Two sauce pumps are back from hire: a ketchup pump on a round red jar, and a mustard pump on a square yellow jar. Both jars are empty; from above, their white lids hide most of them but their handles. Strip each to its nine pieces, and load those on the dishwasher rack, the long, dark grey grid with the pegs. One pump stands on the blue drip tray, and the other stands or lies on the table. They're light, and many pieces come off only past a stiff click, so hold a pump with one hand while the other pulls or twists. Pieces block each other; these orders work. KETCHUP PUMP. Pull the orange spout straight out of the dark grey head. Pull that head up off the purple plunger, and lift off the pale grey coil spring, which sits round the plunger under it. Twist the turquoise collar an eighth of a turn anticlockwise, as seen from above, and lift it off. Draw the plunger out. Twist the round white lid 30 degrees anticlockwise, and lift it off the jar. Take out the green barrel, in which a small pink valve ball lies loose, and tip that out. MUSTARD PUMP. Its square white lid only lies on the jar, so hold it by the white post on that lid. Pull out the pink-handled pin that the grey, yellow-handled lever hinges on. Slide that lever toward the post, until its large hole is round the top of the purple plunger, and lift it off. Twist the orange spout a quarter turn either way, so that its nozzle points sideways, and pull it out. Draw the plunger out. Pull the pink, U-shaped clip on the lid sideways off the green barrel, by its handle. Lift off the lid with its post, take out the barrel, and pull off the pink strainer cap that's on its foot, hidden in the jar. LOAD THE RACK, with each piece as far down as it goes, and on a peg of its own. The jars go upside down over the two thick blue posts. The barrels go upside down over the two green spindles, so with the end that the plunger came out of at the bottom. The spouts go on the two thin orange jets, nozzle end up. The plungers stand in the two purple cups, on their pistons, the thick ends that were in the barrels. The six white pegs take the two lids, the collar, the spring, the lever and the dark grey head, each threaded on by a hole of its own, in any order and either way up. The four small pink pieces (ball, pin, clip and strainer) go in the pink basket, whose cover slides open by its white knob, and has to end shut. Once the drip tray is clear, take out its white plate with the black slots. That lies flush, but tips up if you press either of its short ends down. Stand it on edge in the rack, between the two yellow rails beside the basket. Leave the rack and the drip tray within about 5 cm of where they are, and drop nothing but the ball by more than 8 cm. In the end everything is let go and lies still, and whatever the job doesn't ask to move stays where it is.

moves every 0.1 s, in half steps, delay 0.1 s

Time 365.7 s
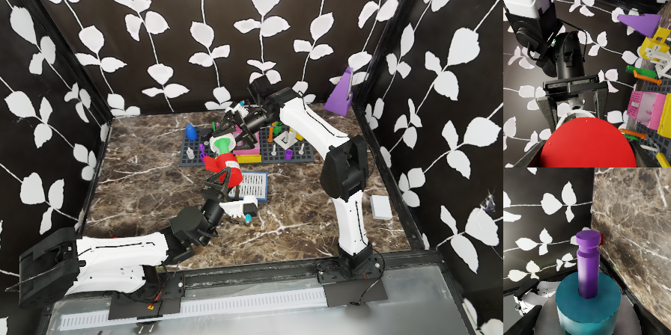C557 R474652377414541470540591507075 L485654348541494591527596495064

R502528514494502492490 L509492476505506502490
R503530512494502492490 L509492476505506502490
R503530507494502492490 L511494476505506502490
R502528506495502493490 L510496478505508502490
R502526506497504493490 L508496483505508502490
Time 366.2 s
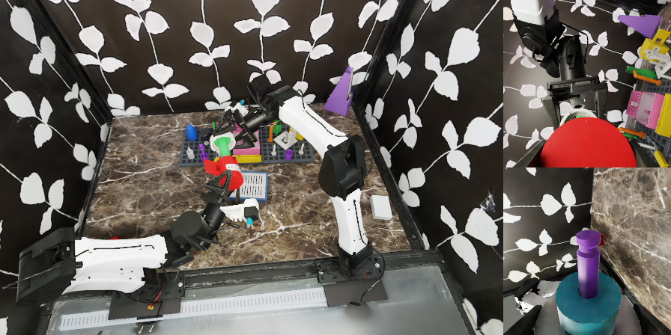C557 R474653378414541470541591507075 L485653346540493592528596495064

R501526506495504493490 L508496488505508502490
R501526506495504493490 L508494488505508502490
R501526506497504493490 L510494487505508502490
R501524506497504493490 L510494487505508502490
R501516506 L509494490505508502490
